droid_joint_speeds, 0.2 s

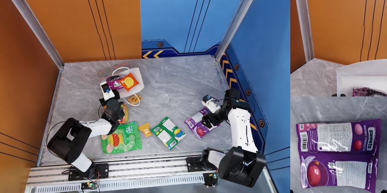R joints -20 67 51 -64 -11 -47, 207 -349 119, 23 12 -97, 46 -89 0, 91. L joints -36 94 35 64 -61 4, 385 207 217, 90 43 5, 43 -90 0, 3. Camera -125 19 954, 51 -3 -86, -7 -100 -1

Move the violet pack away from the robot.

[0.06, 0.03, -0.22, 0.27, 0.01, 0.07, 0.00, 0.00, 0.00, 0.00, 0.00, 0.00, 0.00, 1.00]
